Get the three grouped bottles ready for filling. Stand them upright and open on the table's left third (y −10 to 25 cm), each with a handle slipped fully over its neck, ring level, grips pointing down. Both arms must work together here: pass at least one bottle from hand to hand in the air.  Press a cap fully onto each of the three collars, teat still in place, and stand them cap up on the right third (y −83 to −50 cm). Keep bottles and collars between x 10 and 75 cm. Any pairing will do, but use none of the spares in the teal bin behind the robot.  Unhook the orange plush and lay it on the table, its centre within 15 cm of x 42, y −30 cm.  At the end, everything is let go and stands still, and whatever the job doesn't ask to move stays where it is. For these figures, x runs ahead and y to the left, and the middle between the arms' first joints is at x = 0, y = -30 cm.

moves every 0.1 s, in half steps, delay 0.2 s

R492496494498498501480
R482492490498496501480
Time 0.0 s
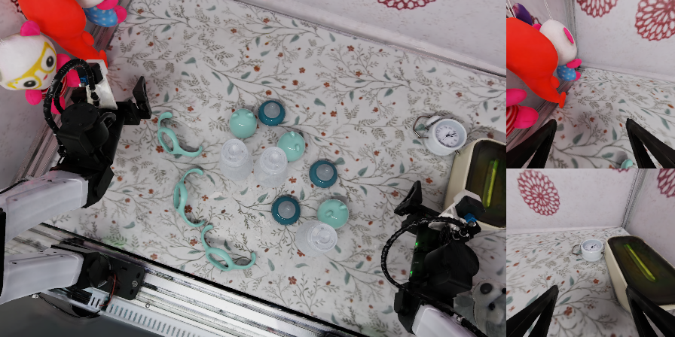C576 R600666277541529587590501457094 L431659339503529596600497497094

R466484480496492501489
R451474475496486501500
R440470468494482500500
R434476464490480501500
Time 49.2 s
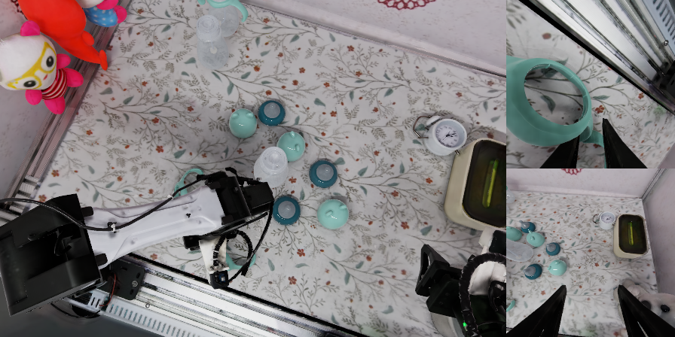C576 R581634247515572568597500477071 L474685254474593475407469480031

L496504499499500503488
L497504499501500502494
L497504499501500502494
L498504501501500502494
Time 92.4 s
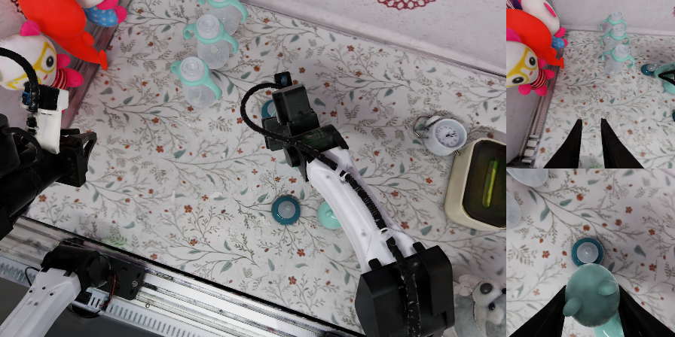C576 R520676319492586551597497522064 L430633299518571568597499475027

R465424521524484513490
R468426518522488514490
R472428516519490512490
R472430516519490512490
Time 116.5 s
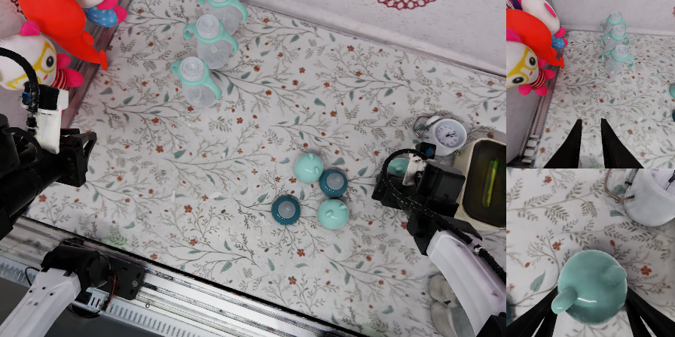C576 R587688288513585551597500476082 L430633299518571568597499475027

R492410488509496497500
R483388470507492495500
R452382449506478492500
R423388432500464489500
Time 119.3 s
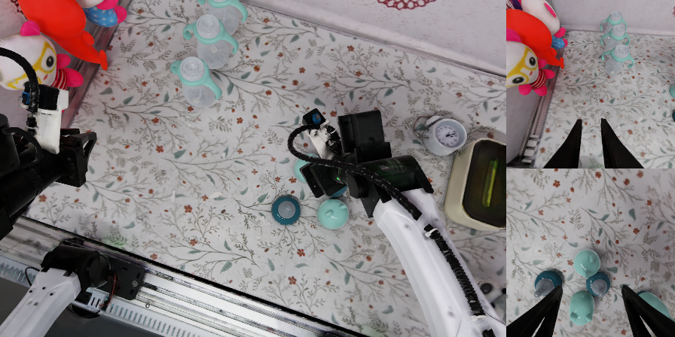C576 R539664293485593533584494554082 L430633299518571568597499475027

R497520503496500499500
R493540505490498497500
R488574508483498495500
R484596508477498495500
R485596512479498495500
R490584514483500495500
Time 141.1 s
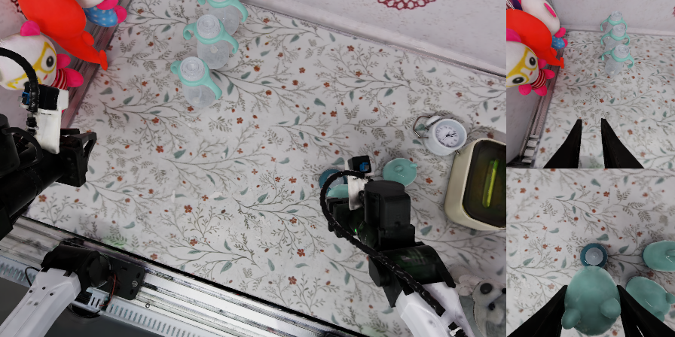C576 R550668275492585552599501514066 L430633299518571568597499475027

R506486517511500500490
R505486515509500501490
R505486515509500501490
R502488512508500499490
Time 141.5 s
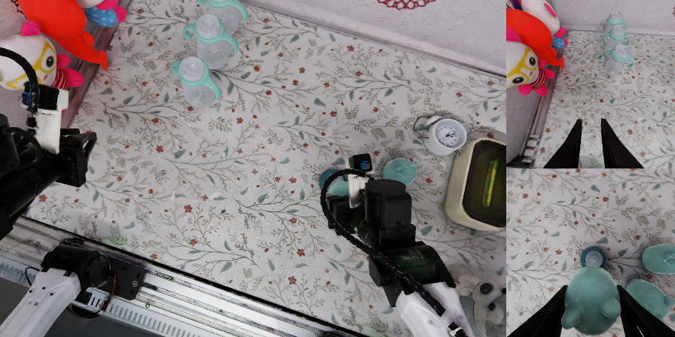C576 R550667277492584554599501513066 L430633299518571568597499475027

R501490508506500500490
R499494504
R498496501
hold
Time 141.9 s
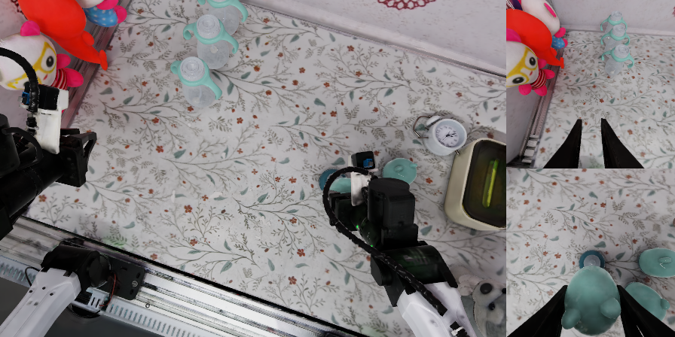C576 R551666278492582556599501513066 L430633299518571568597499475027

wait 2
R499502515
R497506533497500499490
R496512554494500500490
R494520568491500499490
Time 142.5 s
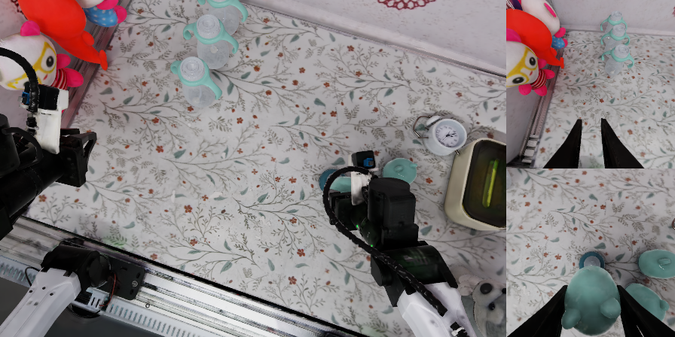C576 R551666279492582557599501513066 L430633299518571568597499475027

R496536550489500498490
R500548525485500499490
R502556506482500498490
R503560501482500498490
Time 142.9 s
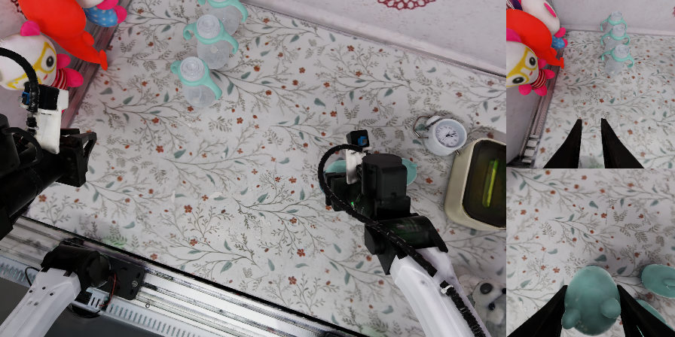C576 R549668288492583555599500513066 L430633299518571568597499475027

R503554501482500498490
R503548501485500499490
R503532501489500500490
R503522501493500498490
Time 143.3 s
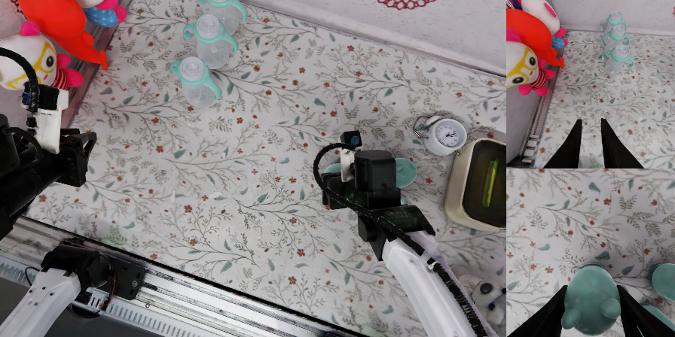C576 R549676288493587548599500513066 L430633299518571568597499475027

R503514501
R503514501
R503514501
R502514499
R502514499
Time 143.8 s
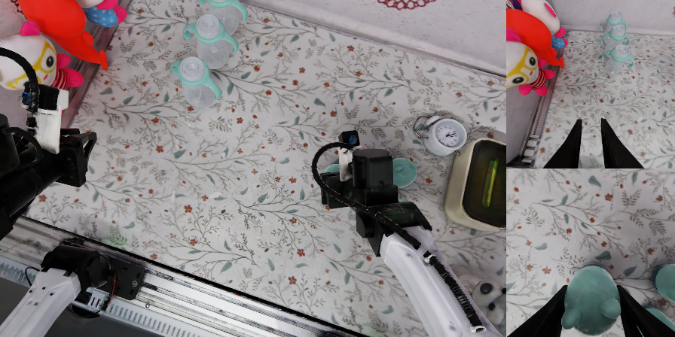C576 R549677288493588547599500513066 L430633299518571568597499475027

R501510497
R501504497
hold
hold
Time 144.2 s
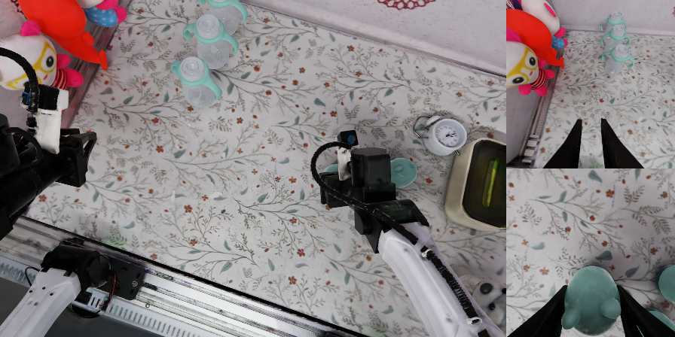C576 R549679289494589545599500513066 L430633299518571568597499475027

hold
R501508497496500501490
R503514497494500500490
R502520495494500500490
R502524493491500499490
R499524492492500501490
R499524492492500501490
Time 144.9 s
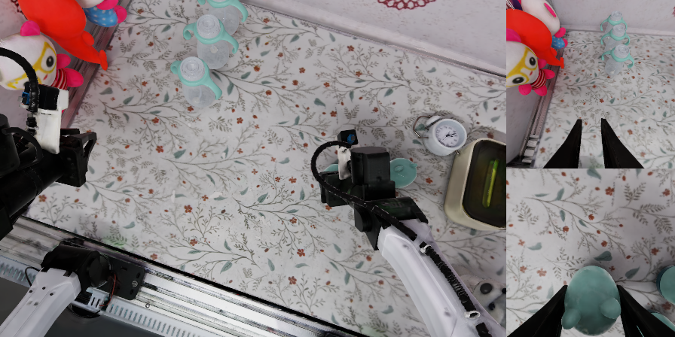C576 R550680289494590544599500513066 L430633299518571568597499475027

R499522492494500500490
R499520492494500500490
R500526489494500500490
R500528487492500501490
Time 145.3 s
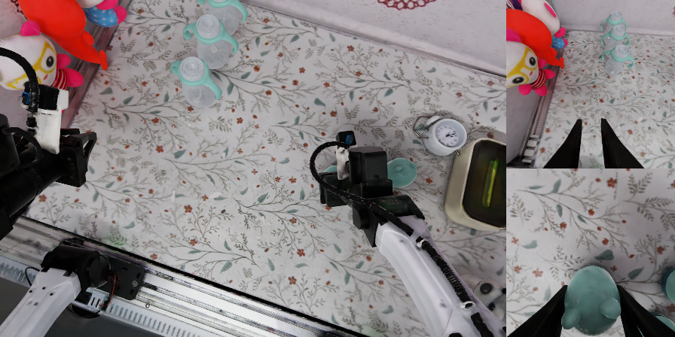C576 R550682289494591542599500513066 L430633299518571568597499475027

R499528485492500501490
R499526485492500501490
R501528485492500501490
R501528485492500501490
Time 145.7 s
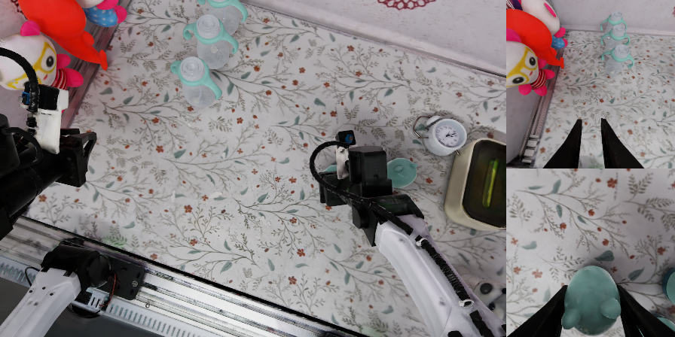C576 R550682289494590542599500513066 L430633299518571568597499475027

R501528485491500499490
R500526483491500499490
R500526483491500499490
R499518485494500500490
R501518485494500500490
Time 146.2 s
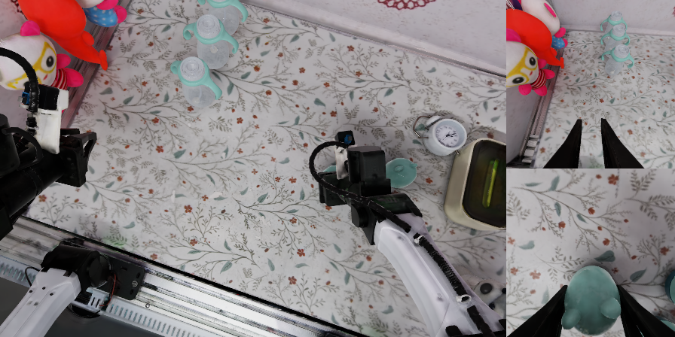C576 R550684289494591541599501513066 L430633299518571568597499475027

R501516485494500500490
R501516485494500500490
R501516485494500500490
R501516485494500500490
R501516485493500498490
R503516484493500498490
R501516485493500498490
R501516485494500500490
R502496487500500500490
R500476489504500501490
R501446491513500502490
R501416496522500501490
R501392502529500503490
R500372517535500505490
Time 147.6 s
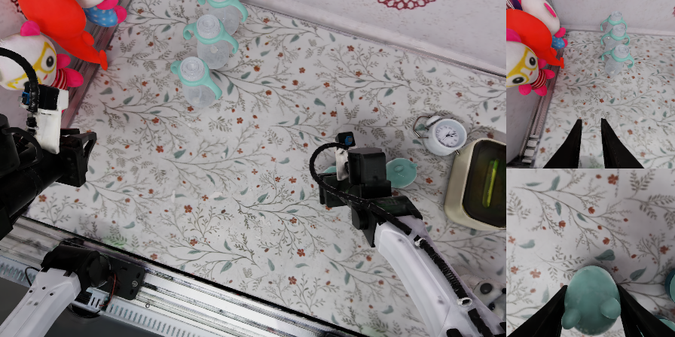C576 R550683288494591542599501513066 L430633299518571568597499475027

R499384522533500503490
R500406517527500503490
R501434497520500502490
R503446484517500500490
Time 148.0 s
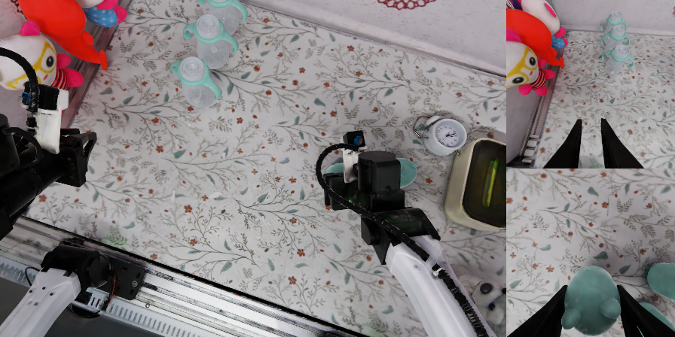C576 R550672288493586551599500513066 L430633299518571568597499475027

R505454466515500501490
R506458462515500501490
R504460469515500501490
R503458480515500501490
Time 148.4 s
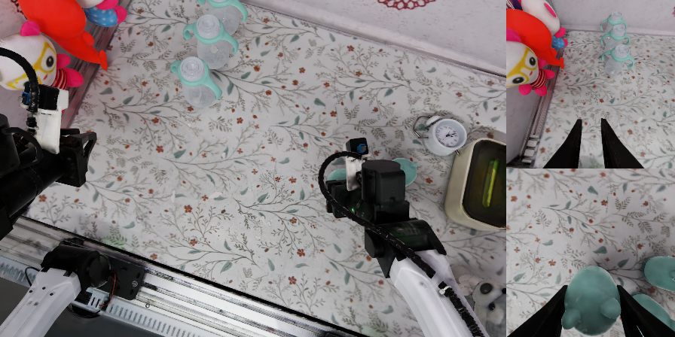C576 R551671283493586551599500513066 L430633299518571568597499475027

R501458497515500501490
R500456506515500501490
R500458511515500501490
R500458511515500501490
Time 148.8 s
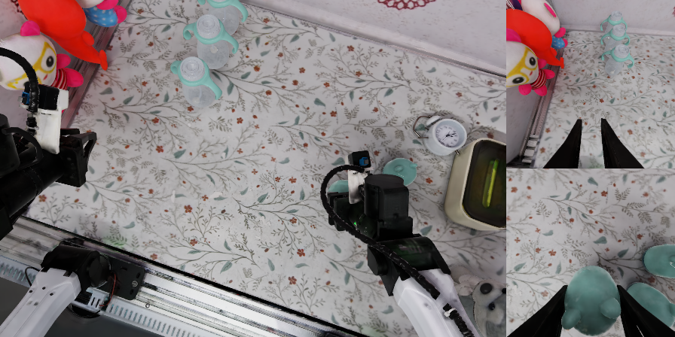C576 R551671278493586551599500513066 L430633299518571568597499475027

R500458511515500501490
R500458511515500501490
R499462509513500502490
R499474509509500501490
R500488506
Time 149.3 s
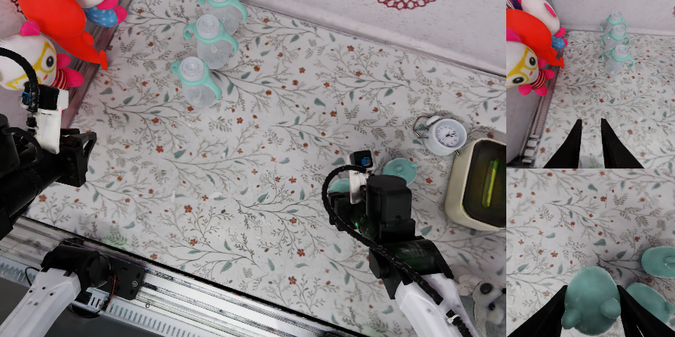C576 R551668278493584554599500513066 L430633299518571568597499475027

R500494506
R500496506
R500496506
R499496504
R499496504
R499496504
R499496504
R499496504
R499496504
R499496504
R499498504
hold
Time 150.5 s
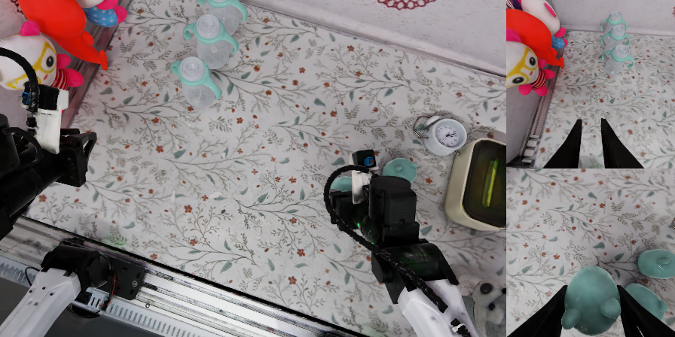C576 R551666279493583556599500513066 L430633299518571568597499475027

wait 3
R505504479498504501490
R511506460494508500490
R525512419489516500490
R536522379483524500490
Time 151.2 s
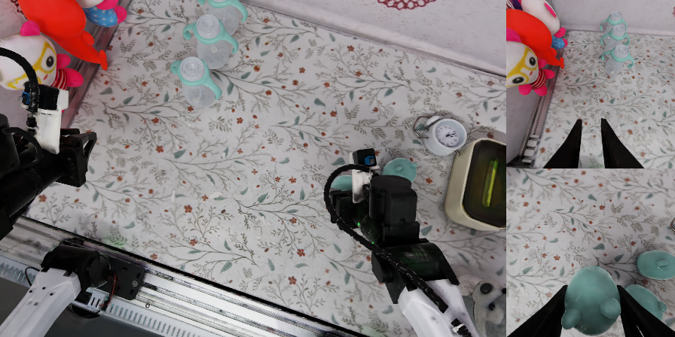C576 R551666279493582557599500513066 L430633299518571568597499475027

R557538347475532500490
R571550333468538500490
R588564359466540501490
R594576387465536502490
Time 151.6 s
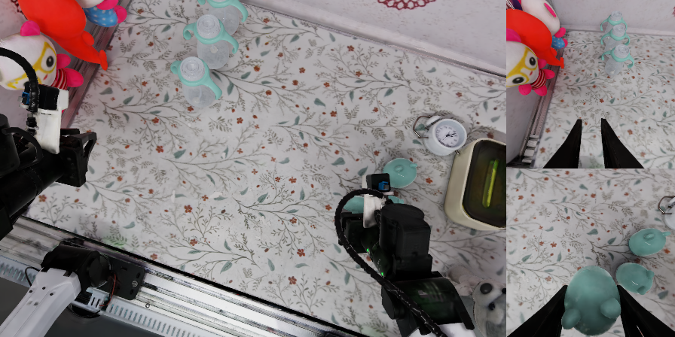C576 R557665266497583556600501503066 L430633299518571568597499475027

R574588427469526502490
R547592454473514503490
R513582472482502504490
R498566484491498503490
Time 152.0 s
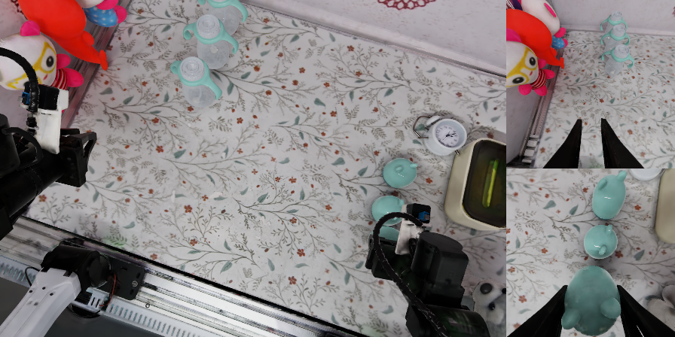C576 R573673252509589545598500481066 L430633299518571568597499475027

R495546491
R493540492
R494530489
R493524486
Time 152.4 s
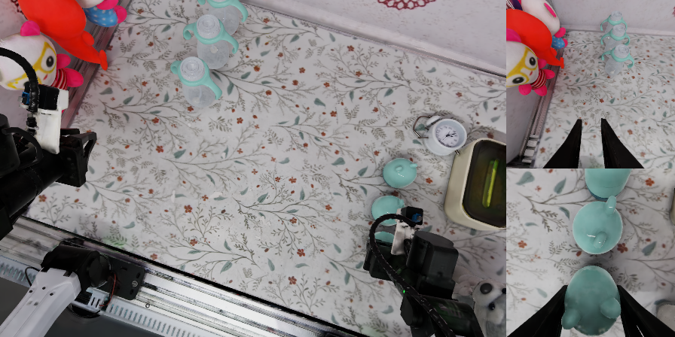C576 R574681251509591541598499481066 L430633299518571568597499475027

R492520484
R491520480495498504490
R490522478493498505490
R491522475493498505490
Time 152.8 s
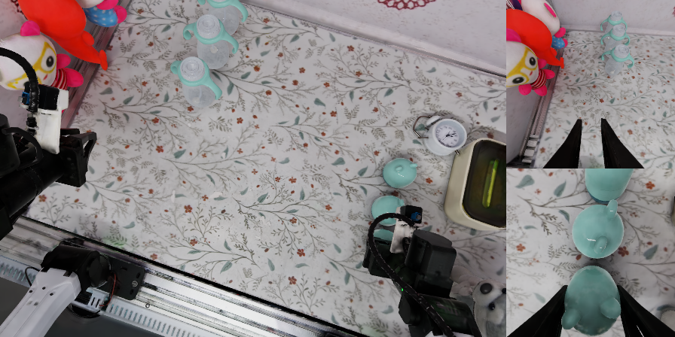C576 R574682252509590543598499481066 L430633299518571568597499475027

R493518479492498503490
R496510489
R497508491
R497508491
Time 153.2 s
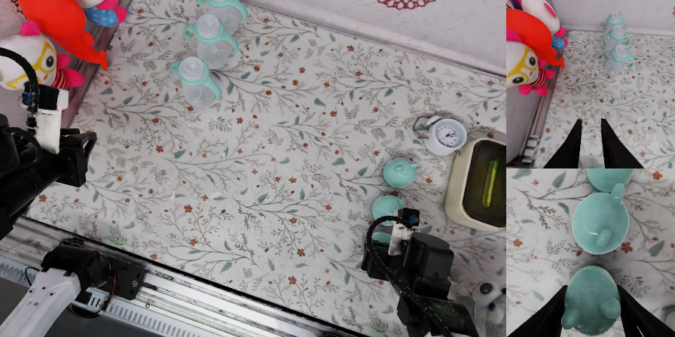C576 R573684251508591542598500481066 L430633299518571568597499475027

R497508491
R497508491
R497506491
R497506491
R497506491
R497506491
R499506490
R499506490
R499506490496500501518 L498508511503496503528
R499506490496500501518 L495514521506494504528
R497506492496500501516 L489528542512486509516
R502490512 L484538558517482511500
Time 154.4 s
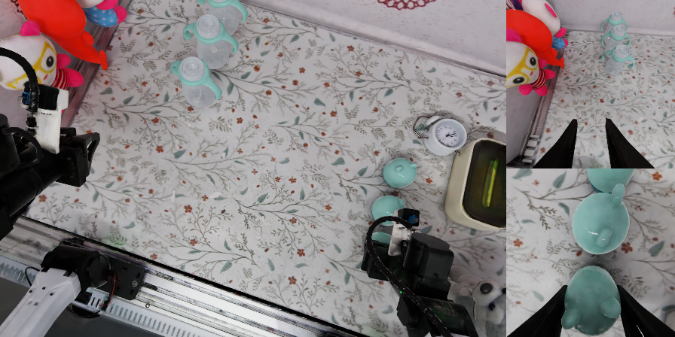C576 R573685249507591540598500482074 L430633299517571568597500476047

R505480528512502498500 L482544574522474515500
R508480529512502498500 L475542587527468516500
R507468525512502498500 L472536597529464517500
R505458521512500498500 L469530600533462516500
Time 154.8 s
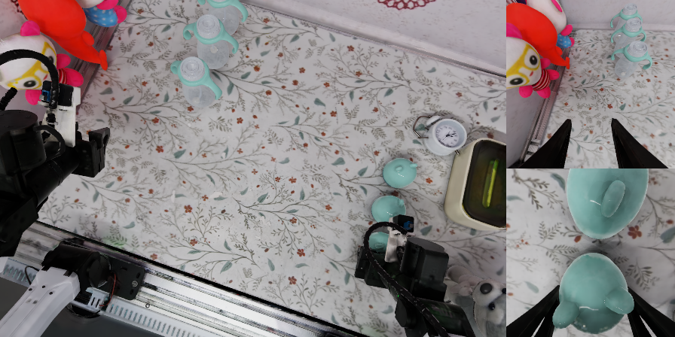C576 R572687246506593535598500482082 L428642306507570571598508482055

R502436512512500498500 L470526602533460516500
R499422496508500499500 L469524598535458515500
R500396489516500498500 L469518598537456515500
R501378485524498496500 L468518596537456515500
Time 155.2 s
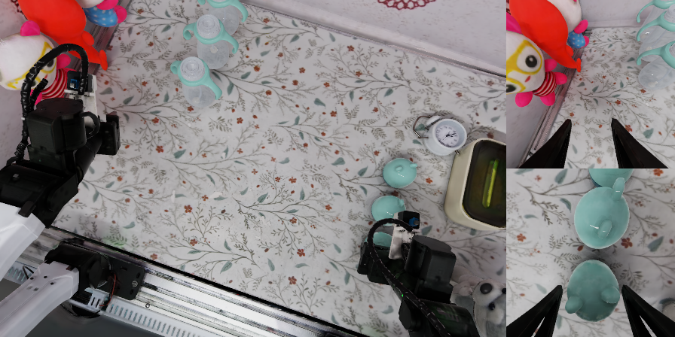C576 R573681249507591541598500482082 L425654319489565575598519498055

R506362481532498495500 L469520593539454514500
R507354483536496494500 L468520590541452513500
R510364486530498494500 L470518589544452512500
R511378488523498494500 L469510593548450509500
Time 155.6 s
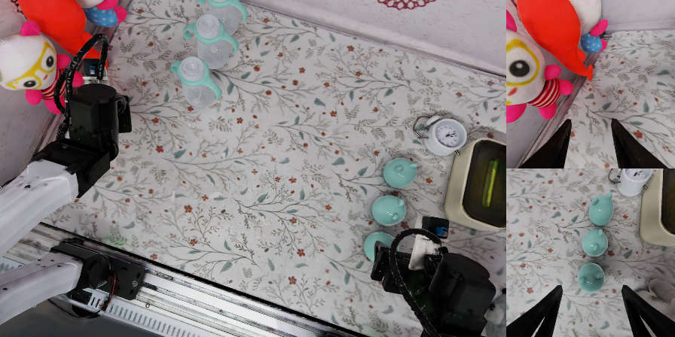C576 R574659249510581557598501482082 L421663332468556576594529518055

R518406490513502495500 L472502597555448506500
R526428489508504497500 L472500597561448504500
R526454489500506500500 L474502583562450502500
R523470492496506501500 L474506571561452500500
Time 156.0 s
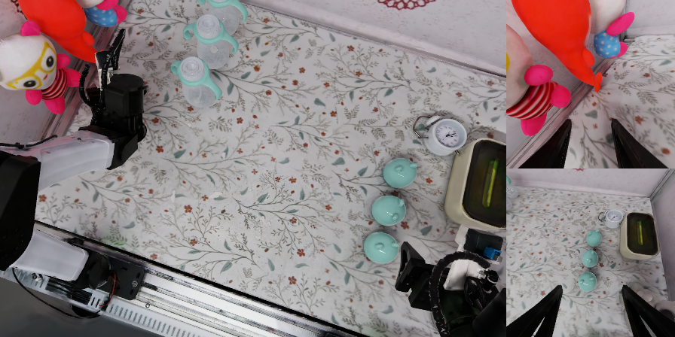C576 R577638248514570570598500481082 L417673345448542574585532541055

R511486496 L475500555556456497500
R503494497 L477498544551460495500
R499496498 L480494528541468496500
R499492498 L483496519532476495500
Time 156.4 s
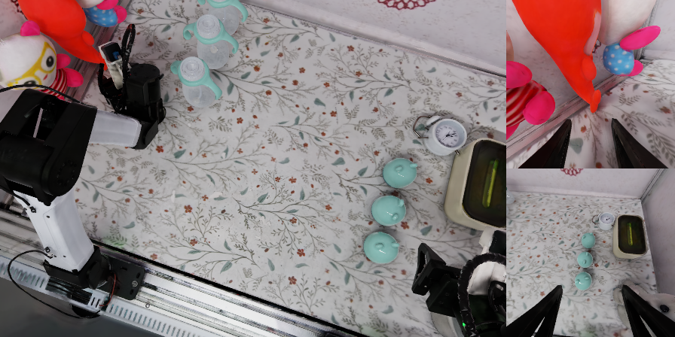C576 R581634247516572568597500477082 L415678357433524571575521563055

R500490500 L487498505520484497500
R500490500 L489502500512488498500
R501490502 L490504497508492499500
R501492502 L491508499504494501500
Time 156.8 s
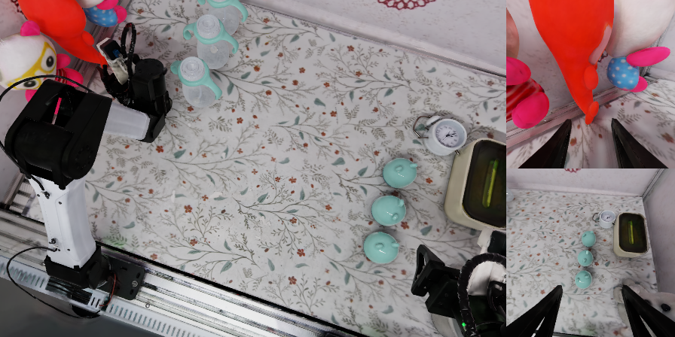C576 R580635247515572567597500477082 L414677360427516567569510572055

R501494502 L493510498
R501496502 L492512496
L493510498
L495504498
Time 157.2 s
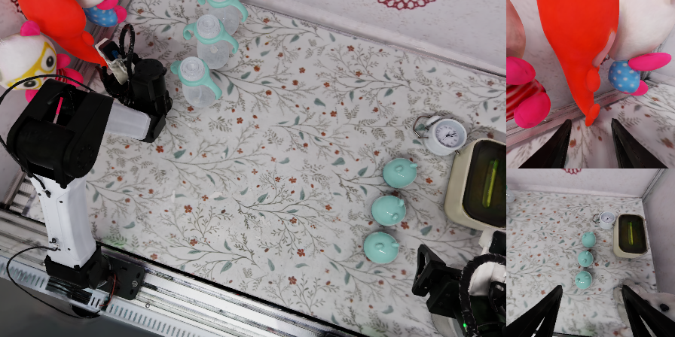C576 R580634247516572568597500478082 L414676360426514566567507574055

hold
hold
hold
hold
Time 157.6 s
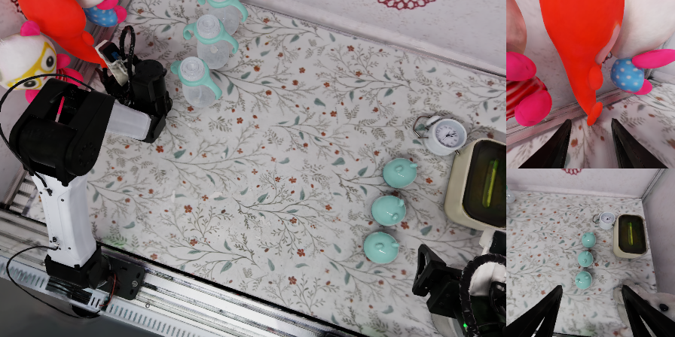C576 R581634247516572568597500478082 L413677360425514565566507574055

L483502512502494499500
L466504525504488499500
L447508536508484497500
L439514536506482498500
L448516527504486499500
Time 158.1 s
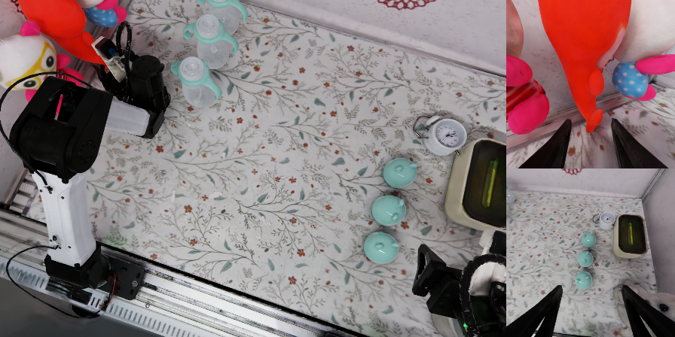C576 R581634247516572568597500478082 L410677363423512563564505577055

L465512521502490499500
L484508510
L499506504
L503506501
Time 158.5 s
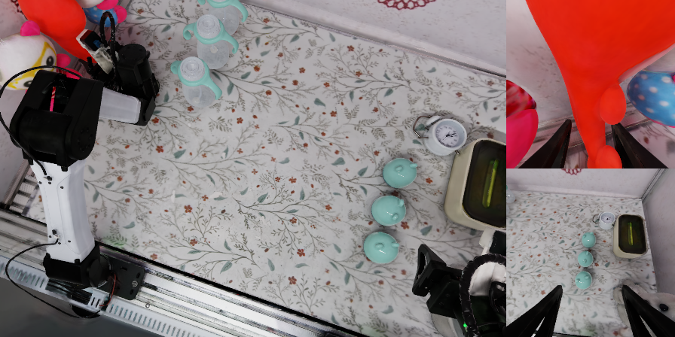C576 R581634247516572568597500478082 L401678367418511556557501582055

L504508501
L504508501
L504508501
L504508501497502499460
L504506501497502499460
L503506501497502499461
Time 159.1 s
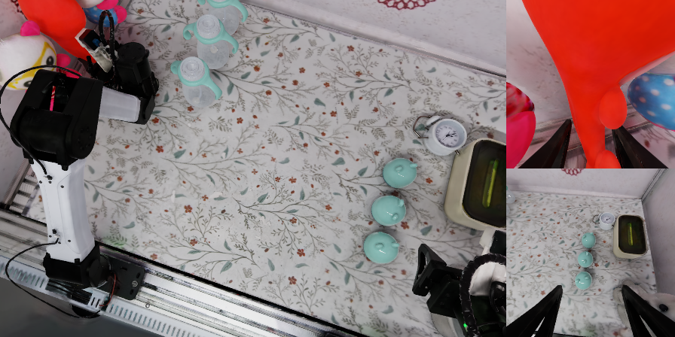C576 R581634247516572568597500478082 L401678368418511556556501583048

L502506499497502499465
L502504499497502499465
L502504499498502501465
L502494499
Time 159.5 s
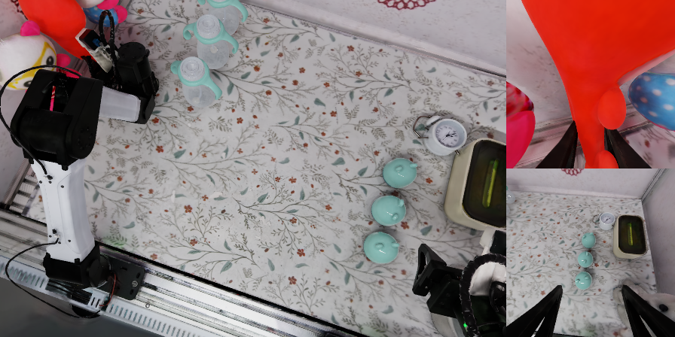C576 R581634247516571568597500478082 L401678368418511556556501583036

L502482499
L501472497
L501462497
L509458495
L514456493
L526458489
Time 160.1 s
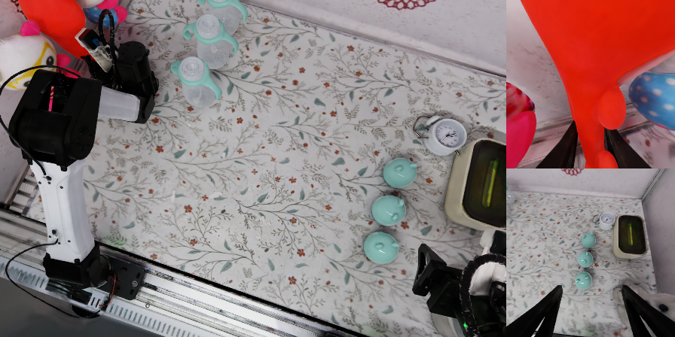C576 R581634247516571568597500478082 L401678368418512555556502583036

L539458484
L550456480
L554456479
L548460481
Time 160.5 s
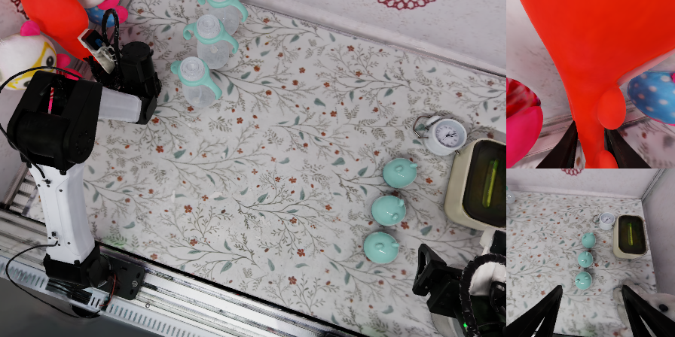C576 R581634247516571568597500478082 L404677366418513555556503583036

L540468480
L520468485
L502464489508494499490
L495458493510494499490
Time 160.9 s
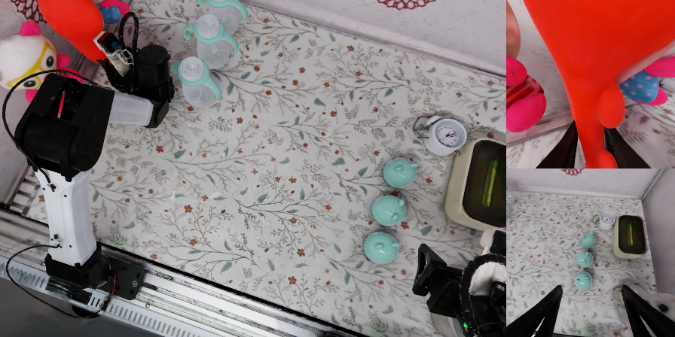C576 R581634247516571568597500478082 L412677364419513558559505581035

L494456496512494498490
L494454496512494498490
L495452498512494498490
L495458498512494498490
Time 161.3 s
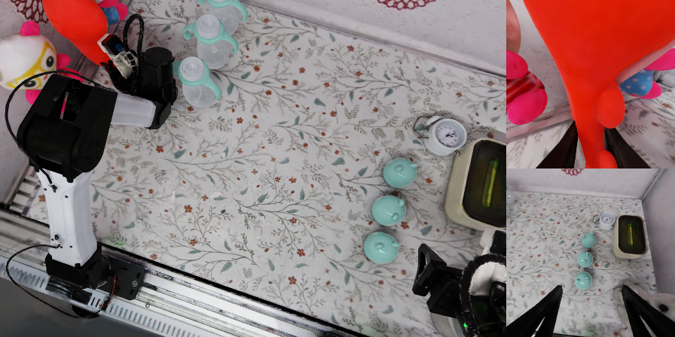C576 R581634247516571568597500478082 L413678363419514558559507581035

L497474497508496499490
L497494497
L497506499
L500506500
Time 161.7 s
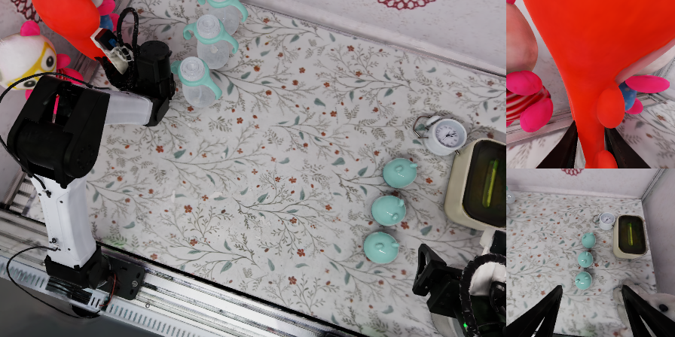C576 R581634247516571568597500478082 L413671363418512556557502582035

L501504502
L500506500
L500506500
L500506500
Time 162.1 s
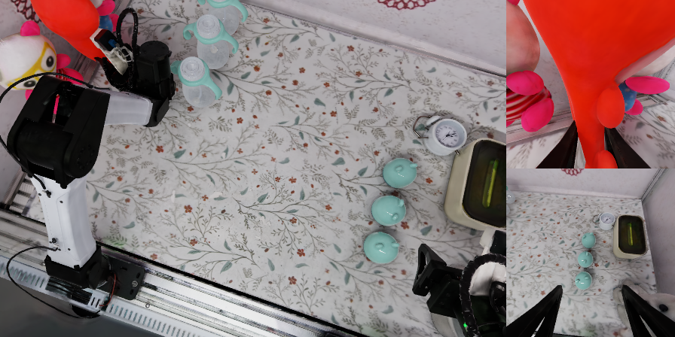C576 R581634247516571568597500478082 L413671363418512556557501583035

L500506500
L500508500
L500508500
L506506494496506501490
L513504489496512501490
L530496477498526501490
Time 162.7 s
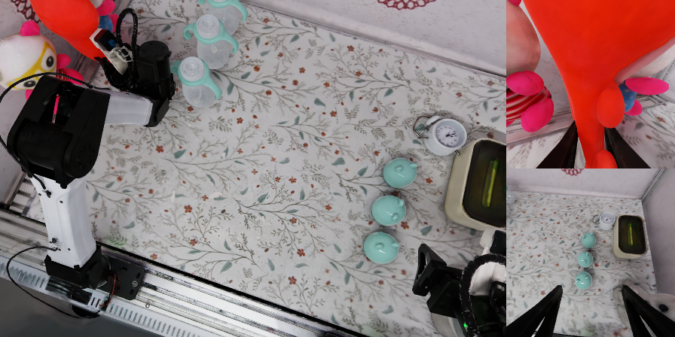C576 R581634247516571568597500478082 L413671362418511556557500582035

L548478473502538499490
L573438460507558495490
L592400455513574493490
L598370442507582502490
